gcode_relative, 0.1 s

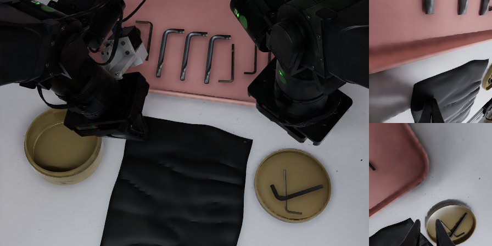R 317 -157 62, 10 -13 -99, -67 -74 3, 17. L 322 40 18, -10 -51 -86, -15 -84 52, 0. Camera 3 1 701, 44 -3 -90, -1 -100 3

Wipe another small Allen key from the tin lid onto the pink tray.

T1 G91 G1 X-13.3 Y-1.3 Z-1.9 A0.5 B0.1 C-6.7 S18.1
T2 G91 G1 X0.0 Y0.0 Z-0.4
